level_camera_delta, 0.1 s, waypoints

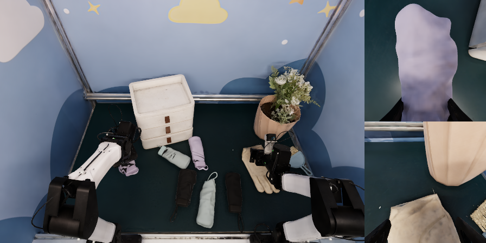R 386 803 493, 4 53 84, 100 -1 -4, 91. L -245 778 431, -23 92 31, 86 5 50, 46. Camera 885, 1 77 64, 100 -1 0

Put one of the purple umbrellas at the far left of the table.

R500500500 L481503541503506497456
